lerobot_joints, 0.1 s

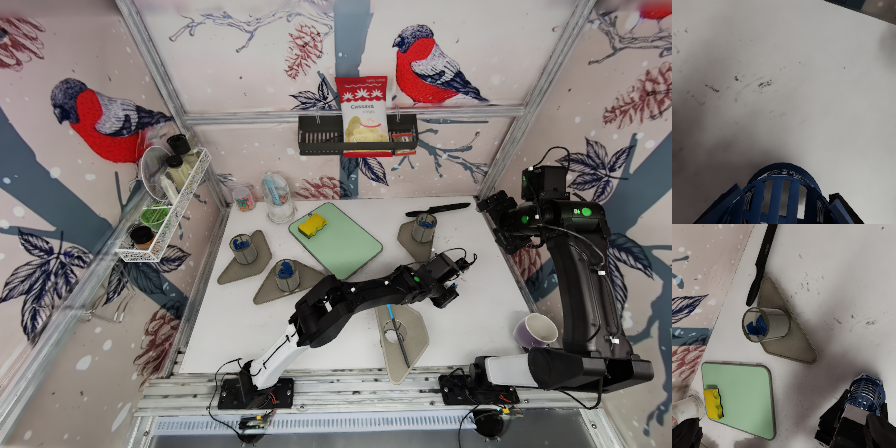R joints -4 78 102 -75 -4 57, 316 -322 337, 61 1 -79, -69 -48 -54, 88. L joints -65 133 108 -19 0 0, 260 -262 95, 30 -65 -70, -91 -42 1, 52. Camera -131 70 880, 65 1 -76, -1 -100 -2
{"right_j1.pos": -4.4, "right_j2.pos": 78.0, "right_j3.pos": 102.2, "right_j4.pos": -75.4, "right_j5.pos": -3.8, "right_j6.pos": 57.4, "right_grip.pos": 99, "left_j1.pos": -65.3, "left_j2.pos": 132.8, "left_j3.pos": 108.3, "left_j4.pos": -19.4, "left_j5.pos": 0.2, "left_j6.pos": -0.4, "left_grip.pos": 58}

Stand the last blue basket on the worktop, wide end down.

{"right_j1.pos": -4.4, "right_j2.pos": 78.0, "right_j3.pos": 102.2, "right_j4.pos": -75.4, "right_j5.pos": -3.8, "right_j6.pos": 57.4, "right_grip.pos": 100, "left_j1.pos": -65.4, "left_j2.pos": 133.0, "left_j3.pos": 107.1, "left_j4.pos": -18.8, "left_j5.pos": 0.4, "left_j6.pos": 0.2, "left_grip.pos": 45}
